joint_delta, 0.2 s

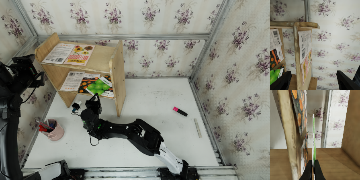R joints 67 131 96 42 69 -96, 364 149 247, 100 -4 5, -5 0 100, 3. L joints 15 67 94 -36 15 -88, 339 350 492, 99 0 -16, 16 1 99, 80. Camera -132 -58 884, 64 -2 -76, -1 -100 1

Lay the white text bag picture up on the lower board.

R499513508508505486497 L500500500500500500501
